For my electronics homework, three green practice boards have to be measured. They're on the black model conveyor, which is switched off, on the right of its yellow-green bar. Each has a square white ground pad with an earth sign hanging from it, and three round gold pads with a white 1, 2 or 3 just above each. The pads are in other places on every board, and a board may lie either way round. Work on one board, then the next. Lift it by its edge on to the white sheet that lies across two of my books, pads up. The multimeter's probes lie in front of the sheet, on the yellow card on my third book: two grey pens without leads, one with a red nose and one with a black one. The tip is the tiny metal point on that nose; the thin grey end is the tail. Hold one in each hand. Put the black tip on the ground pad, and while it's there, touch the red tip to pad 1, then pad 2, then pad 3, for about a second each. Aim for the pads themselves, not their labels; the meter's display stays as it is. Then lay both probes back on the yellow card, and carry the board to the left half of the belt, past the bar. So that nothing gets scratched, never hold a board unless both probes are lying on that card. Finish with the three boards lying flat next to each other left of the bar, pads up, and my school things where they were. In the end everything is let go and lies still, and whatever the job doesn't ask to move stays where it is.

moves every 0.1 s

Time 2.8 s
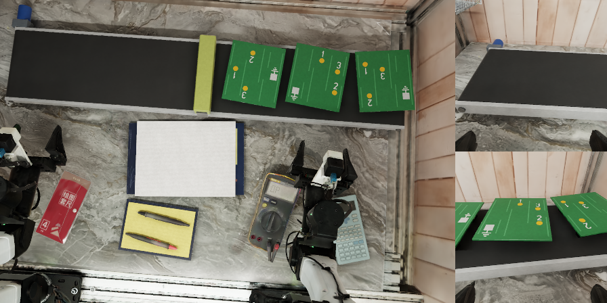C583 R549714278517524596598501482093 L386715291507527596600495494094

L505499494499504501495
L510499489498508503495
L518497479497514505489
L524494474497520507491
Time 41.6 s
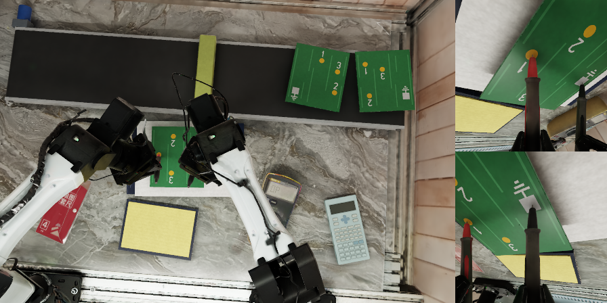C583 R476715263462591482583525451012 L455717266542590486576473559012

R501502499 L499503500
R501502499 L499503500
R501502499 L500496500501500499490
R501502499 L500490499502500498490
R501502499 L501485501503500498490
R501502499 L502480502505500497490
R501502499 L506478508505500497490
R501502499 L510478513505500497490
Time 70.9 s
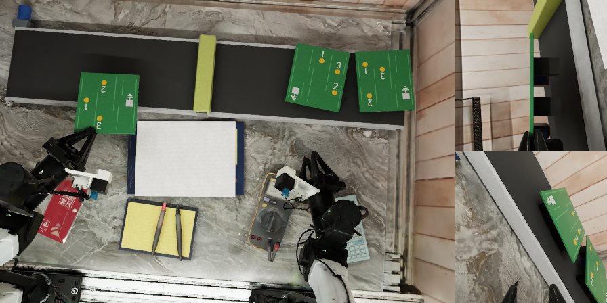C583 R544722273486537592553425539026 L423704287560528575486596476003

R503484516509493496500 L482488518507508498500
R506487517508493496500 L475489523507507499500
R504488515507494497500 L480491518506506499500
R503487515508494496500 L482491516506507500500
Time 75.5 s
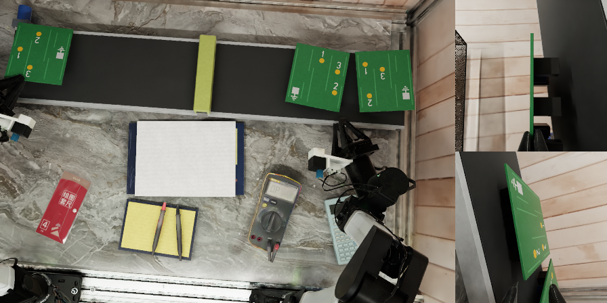C583 R561721293467519592523407528026 L375717320568519571488598485003

R498506510505498485500 L490520495499500500514
R497508512506498480500 L493520495499500500507
R495508516506498479500 L497516496499500501514
R493507518506498480500 L499513497499500501508
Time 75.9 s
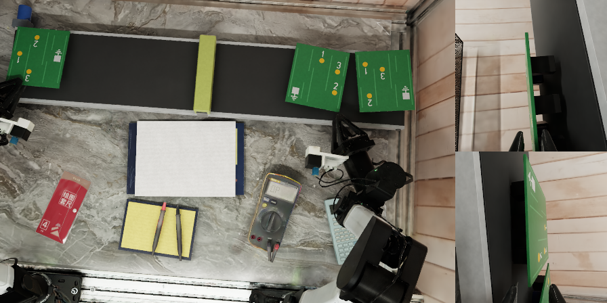C583 R561723296467520592509403524026 L373721319568519571488598485014

R493505521505499485500 L500510497498500500514
R494505522503500490500 L500509497498499500508
R494505522502501494500 L496509493497499500500
R494504521501502497500 L492509489497499499500
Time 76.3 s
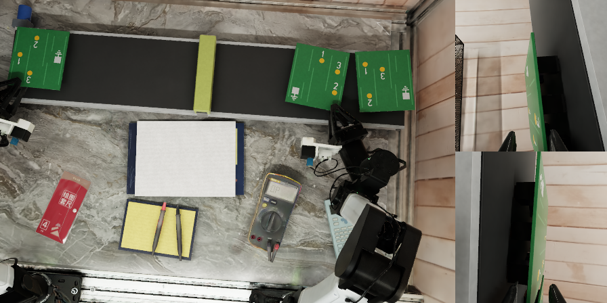C583 R559724304467520592496402519026 L372721318568518571487598487027

R495504516500502498500 L485506482496499499500
R496503511 L482503478496498498500
R498501507 L484491472493496496500
R499502504 L489477469492494494500
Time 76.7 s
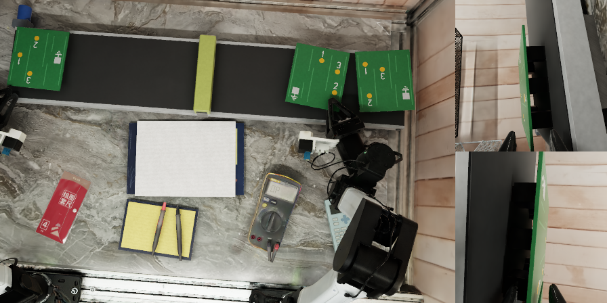C583 R558725306467519592495402519026 L366722311566519573490598484027

R499501503499502500494 L498464468490491491506
R498499503499502500494 L504461468488488488506
R498499503499502500488 L506475476487489488500
R498495504499502500488 L509488478485486487500
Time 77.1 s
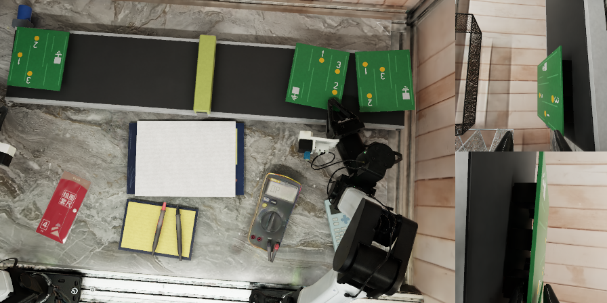C583 R558725307467519592495402519014 L368710302562517577499598479032

R497491505499501500490 L511496477484483486500
R497484505499501500493 L520502471482480484500
R496477506500501500495 L523501472483479484500
R496479504499501500495 L515499485489484489500
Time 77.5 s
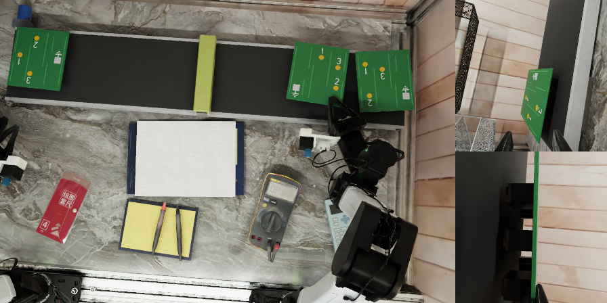C583 R558720308467517593494402516003 L376710291554521581516592465032

R496477500497502501500 L512502486489482489500
R497471496496502502500 L513504483488480488500
R497473497497502501500 L511504484489483491500
R494462494 L512501484490483491500
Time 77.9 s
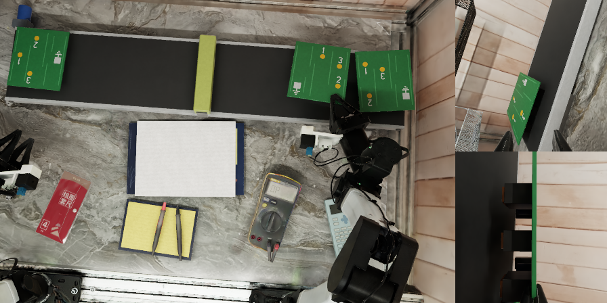C583 R558715308468521592496402520003 L382710285547523585529587461032

R492456491500501500504 L509503485489481490500
R491459491 L509510482487483490500
R480461486 L511513480486482488500
R470471481 L511514479484480487500
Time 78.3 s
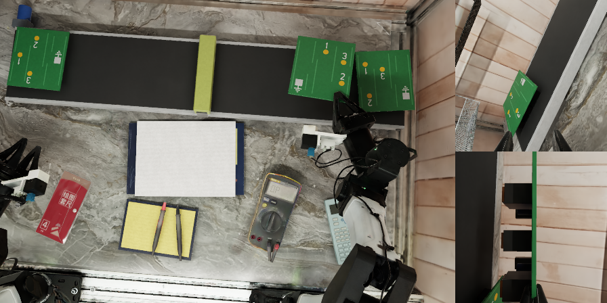C583 R555704305468520593495402520003 L388708279539525589540582459032

R470482482499500500500 L509516480485482489500
R467486481500499501500 L506516481485482490500
R467488481 L502519482484480490500
R462491477 L506522478483480490500
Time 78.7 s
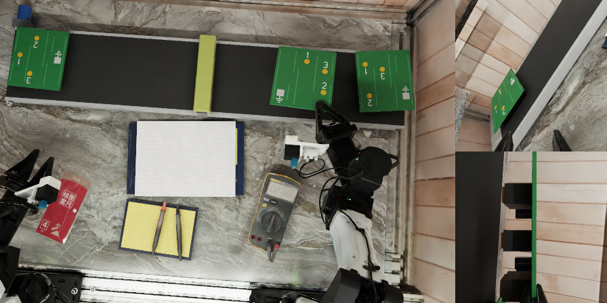C583 R544704299466523591494403523003 L396708273534528590552574457032

R471488483 L500520483486483493500
R473484485504502500500 L496522484485482493500
R473484484505503500500 L496523483484481493500
R465486479504502500500 L504523478484481493500
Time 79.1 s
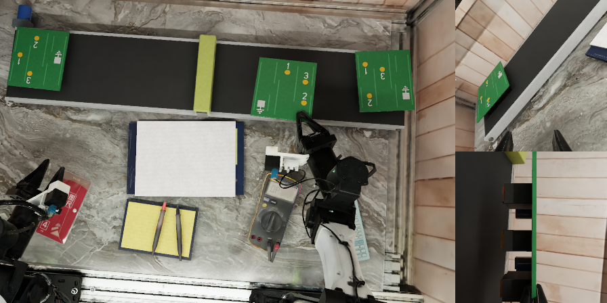C583 R534704294464525590494403525003 L401710268529533590561565455032

R471484484505501500500 L498517483488483495500
R474482485506502500500 L493518484487480496500
R474484484506503501500 L492518484487479495500
R466486479505503501500 L501513480488480494500
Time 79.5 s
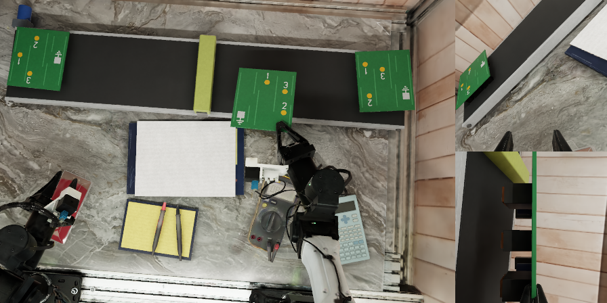C583 R525704289463526589492403525003 L406714262526540588568557454032

R474484484506503501500 L495505487492481496500
R477481486506504501500 L493498489494479495500
R477483485506505502500 L494496489494477495500
R470486481505504502500 L501497484493479494500
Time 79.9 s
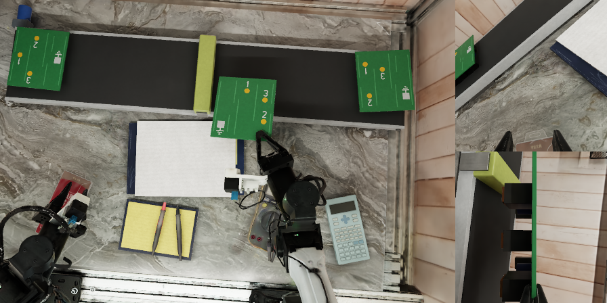C583 R512703283460525588490403523003 L412716255521548585576547454032

R476488484505503502500 L495497490495481496500
R479487485505504502500 L491497490496479496500
R479486485505506502500 L493496488496478495500
R471485480505505503500 L502495483496480495500
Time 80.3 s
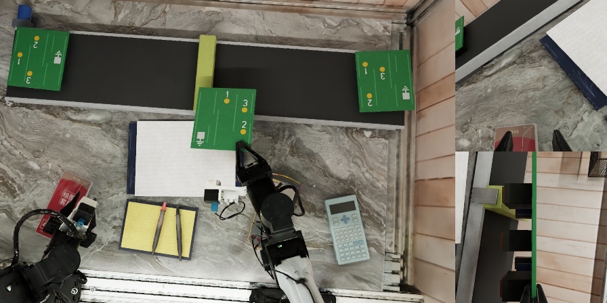C583 R503704279460526588489403523003 L415717251516554582582539458032

R478485485505504503500 L496494489498481496500
R482487486504506504500 L493495490499480496500
R481488485504507503500 L494496488498480496500
R473488481504506504500 L501493484498481495500
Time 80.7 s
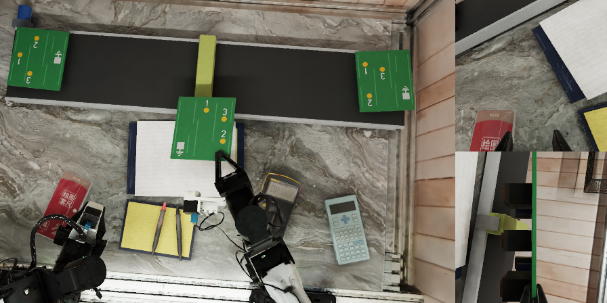C583 R490703272457526587487403522003 L421719245511561578590528466032

R481488485504505504500 L497492489500484497500
R484488487504506504500 L494493489500483498500
R482488487504507504500 L495493488500483497500
R473488483504506504500 L501493485499483497500
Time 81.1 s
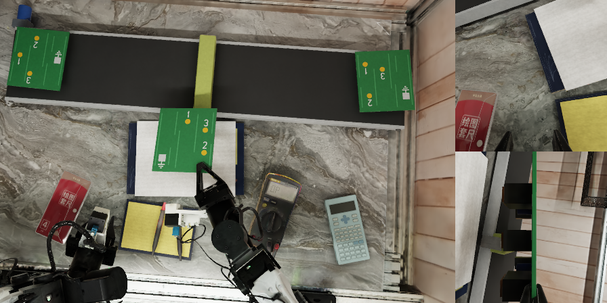C583 R480704266456526586485404522003 L426720239507567574595519475032

R479487488503505505500 L496492490501486499500
R481487494503507505500 L498493486499485498500
R477486497502508506500 L503495480497483497500
R480485499502507506500 L503495483497487499500
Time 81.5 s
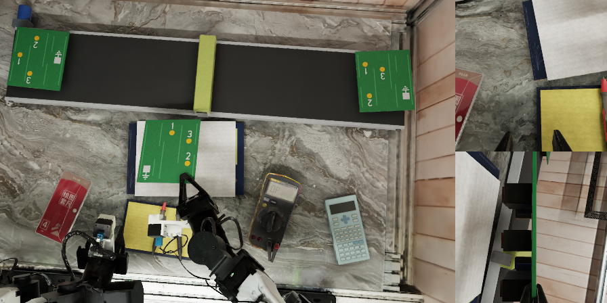C583 R471706261456529585482404523003 L432720233504571571599509486032

R483494501499505505500 L503496482496486497500
R493500506497507503500 L499496482496485498500
R495501507496507503500 L499496484497487500500
R495503508495506502500 L498496487498490501500
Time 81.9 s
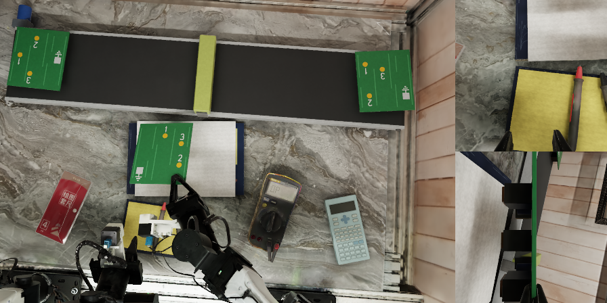C583 R468711261459535584480407529003 L439721226503576565600498498032

R495502507496505502500 L492495491500491503500
R495502507496504502500 L490494493501493504500
R496501506497504503500 L491494495502495505500
R497497505498503503500 L488493498503497506500
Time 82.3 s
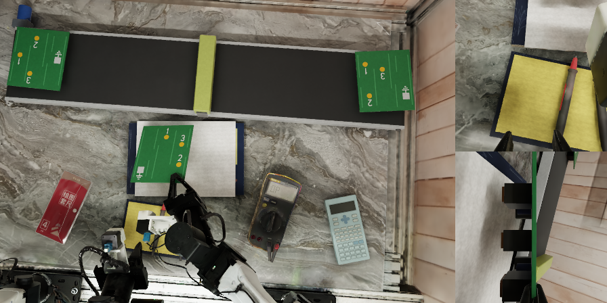C583 R467716262461542582477410536003 L441722223503579561600492506032

R496494506499503504500 L487493501504498508500
R496493506500503504500 L485492503504500509500
R495493506500502504500 L485492504505500509500
R495495506499502504500 L485492505505501509500
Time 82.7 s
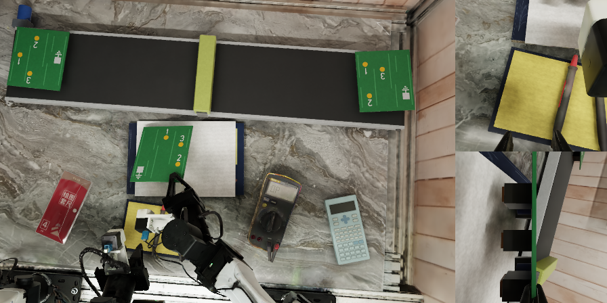C583 R466717262462544581477411538003 L441722222502580560599492508032

R496497505499502503500 L485492505506501509500
R498497504499502503500 L486492505506501509500
R499497503499502502500 L488493505505501508500
R500497502499502502500 L490494505504501507500
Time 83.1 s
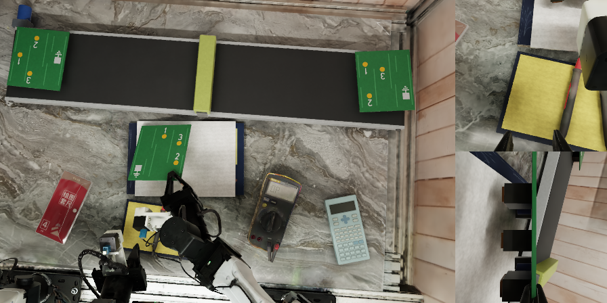C583 R465717263461545581478411539003 L439720223499578562600496507032

R500497502 L492497504503501505500
R501497502 L494499503502500503500
R501497502 L497500502
R501497501
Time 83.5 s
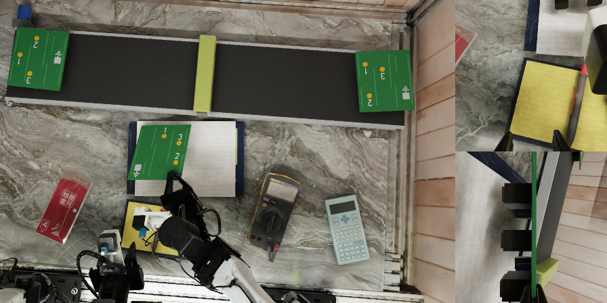C583 R465717263462545581479411540003 L438719223496577564600499507032

R501497501
R501497501
R501497501
R501497501
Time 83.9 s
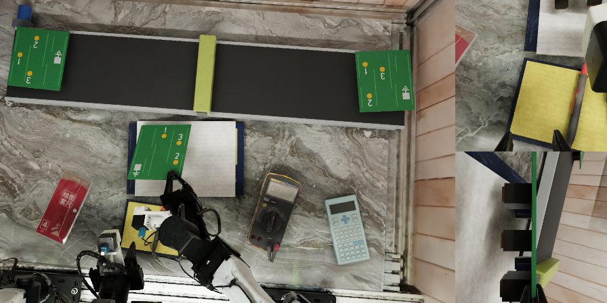C583 R465717263462545580480411541003 L438719224496577564600499507032

R501497500
R501498500
R501498500
R501498500
R501498500
R501498500
R501498500
R501498500
R501498500
R501498500
hold
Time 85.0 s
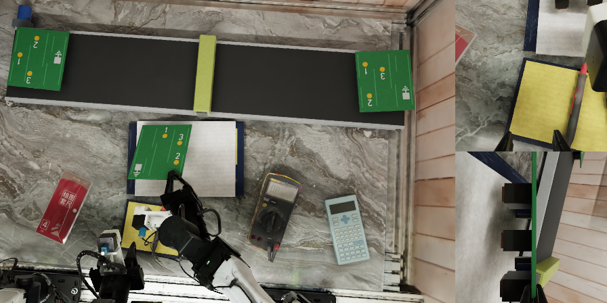C583 R465717263462546581480411541003 L438719224497577564600499507032

hold
hold
hold
R503509494
R507520488
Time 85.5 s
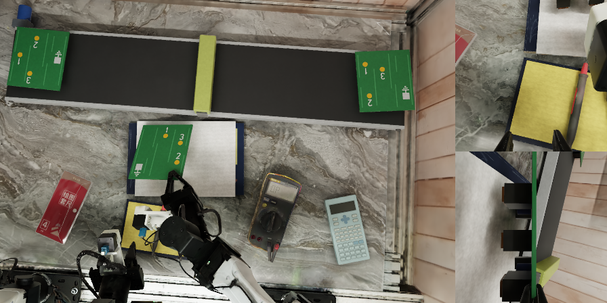C583 R466717263462545581480411540003 L438719224497577564600499506032

R509529486501500501514
R508535485500500500506
R505538487499500498507
R502533489
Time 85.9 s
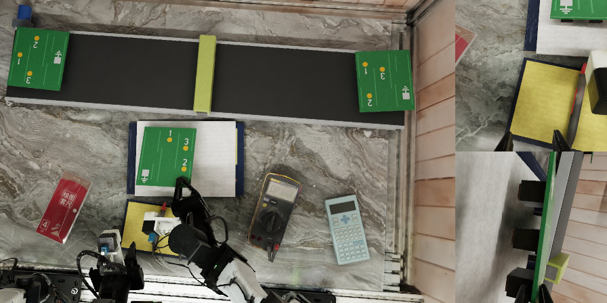C583 R469726260464545582480411540011 L438719224497577564600499506032

R500525492500499501512
R500522493500499502510
R499517494499499501515
R499513494499499501510
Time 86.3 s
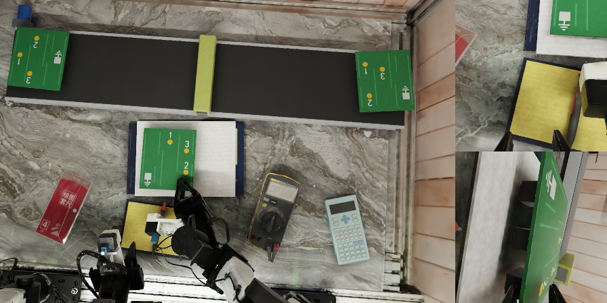C583 R469730259463544582481410539026 L438719224497577564600499506032

R499510495499499500506
R500511494
R501513494498499498500
R501515493497498498500
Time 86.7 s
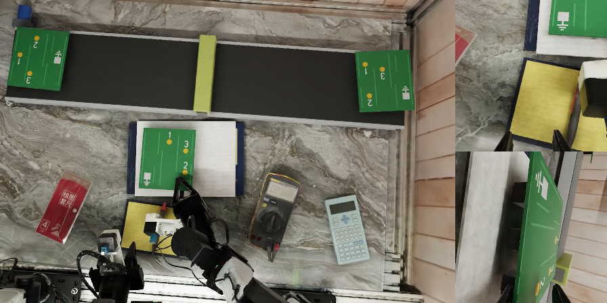C583 R469730259463542583482409538031 L438719223497577564600499506032

R503511489497498498500
R505505486
R507497481
R510490479499501501500
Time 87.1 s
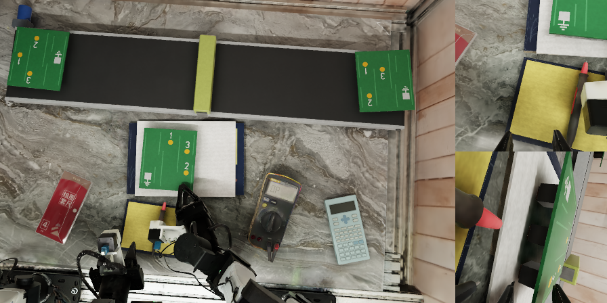C583 R470732254462544581480410540031 L438720223497577564600499506032

R515484480498504504500
R520486482496507505500
R527489485492511507500
R531492488489514508500
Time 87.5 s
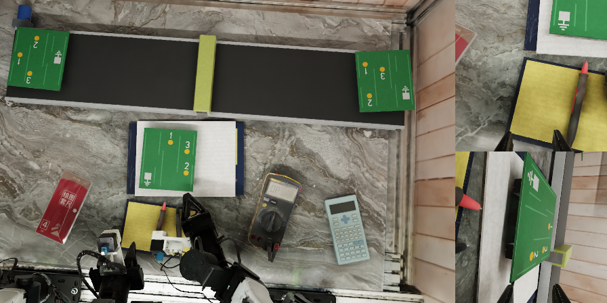C583 R474723249462540583493409541031 L438720223497577564600499506032

R534493489486516509500
R536496489485517510500
R538500488483518509500
R539503489482518509500
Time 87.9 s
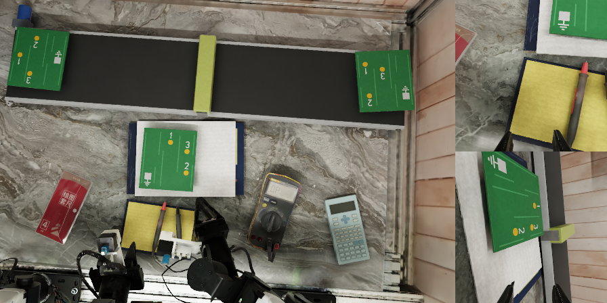C583 R482716246467542584515414549031 L438720223497577564600499506032

R536505489482518509500
R532504490483519510500
R526505491484519511500
R523505492484520512500
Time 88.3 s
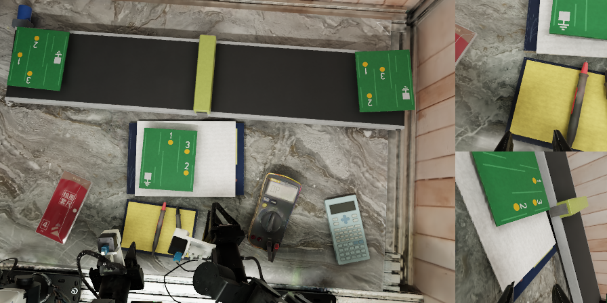C583 R489716243474550583534425556031 L438720223497577564600499506032

R521505491485520513500
R520504491486520514500
R519502491487520515500
R519501491487520515500
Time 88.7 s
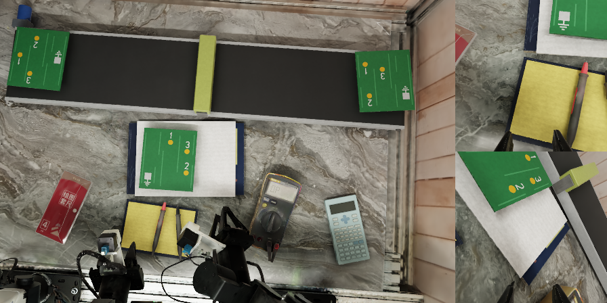C583 R493718240481557580556439557031 L438720223497577564600499506032

R518500491487519515500 L511503501500500499500
R518500490487519515500 L521506502500500498500
R517501490487518514500 L536508504500501496500
R515502489487517514500 L548506506500500492500
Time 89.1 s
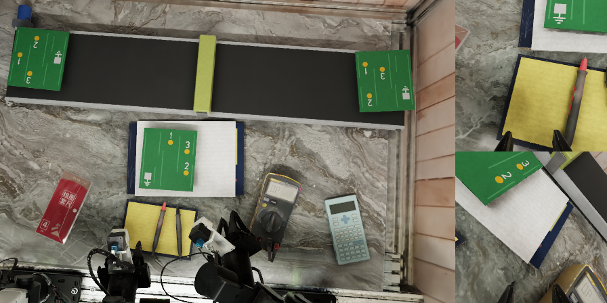C583 R496718238484561578572453551031 L440723224494577564600502506032

R513502491488514511500 L547502506500500490500
R513501491488513511500 L548503506500500490500
R513500491488512511500 L549504506500500491500
R511500491489511510500 L547504506500500491500
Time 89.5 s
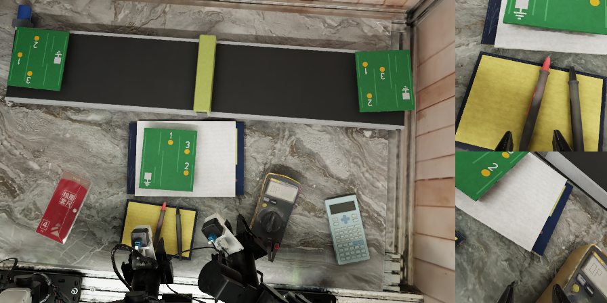C583 R500718236487566574585469543031 L454727225499577564600497506032

R511500490489512511500 L543507506500500493500
R511501489489512511500 L536508505500500494500
R511500490489511510500 L531507504500500495500
R510499490490510509500 L523508503500500497500
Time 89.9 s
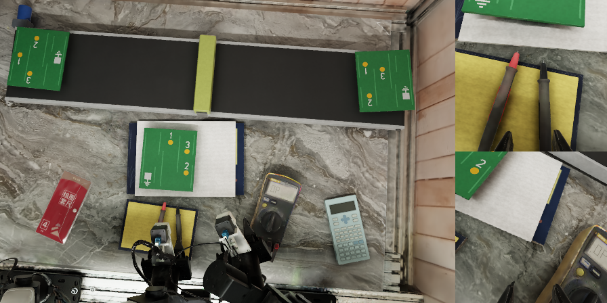C583 R502719235487570570592482534031 L462731226500577564600495506032

R510499491490509508500 L516508503500500499500
R509500491491508507500 L512508503500500500500
R508499492491507506500 L510507503
R506499493493505504500 L510502502500500499500
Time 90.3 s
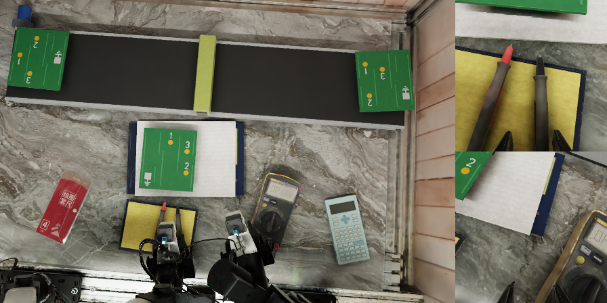C583 R504719233487572568596492527031 L463735227498577564600498505032

R506498493493504504500 L509501502
R506498493494504504500 L508502502500499499500
R506498494494504504500 L507504502500499500500
R506498493494504503500 L506506502500499501500
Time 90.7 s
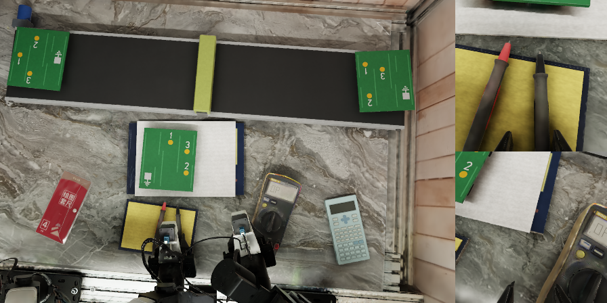C583 R504719233486573567597498523031 L463737227496577564600500505032

R505498494494503502500 L506503502
R504497494495502501500 L507500502
R504496496496501500500 L507500502
R504496496497500499500 L507500502
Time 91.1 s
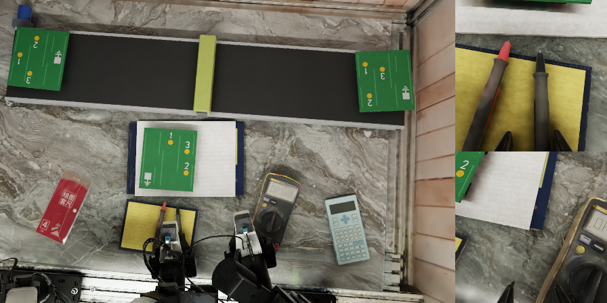C583 R505719232486574565598500521031 L463737227496577564600501505032

R504497496497500499500 L507500502
R503496496497500499500 L507500502
R503497497 L506500502
R503499498 L504500501
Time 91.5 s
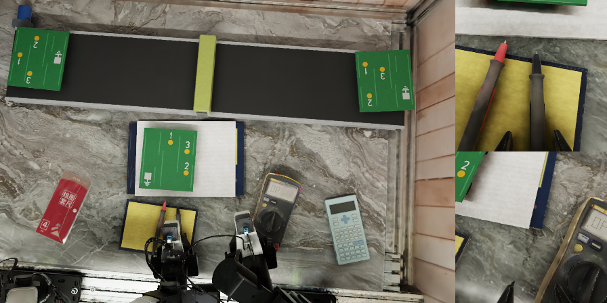C583 R505718232486575564598500520031 L464737227496577564600501505032

R502501498 L502500500
R501501498 L502500500
L502500500
hold
